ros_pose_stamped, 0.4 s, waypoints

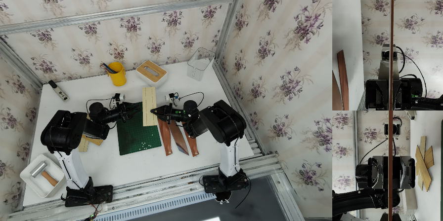R 332 -3 142, 26 97 -1, -1 -1 -100, 2. L 365 73 137, 28 -96 -1, 3 0 100, 28. Camera -96 -36 877, 50 -3 -86, -9 -100 -1
right_pose: {position: {x: 0.3322, y: -0.0031, z: 0.1420}, orientation: {x: -0.704, y: 0.096, z: -0.087, w: 0.698}}
right_gripper: {position: 0.0019}
left_pose: {position: {x: 0.3652, y: 0.0726, z: 0.1371}, orientation: {x: 0.702, y: 0.108, z: 0.089, w: 0.698}}
left_gripper: {position: 0.0281}

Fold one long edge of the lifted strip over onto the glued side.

right_pose: {position: {x: 0.3321, y: -0.0030, z: 0.1419}, orientation: {x: -0.705, y: 0.097, z: -0.087, w: 0.697}}
right_gripper: {position: 0.0000}
left_pose: {position: {x: 0.3627, y: 0.0681, z: 0.1116}, orientation: {x: 0.703, y: 0.101, z: 0.086, w: 0.699}}
left_gripper: {position: 0.0279}
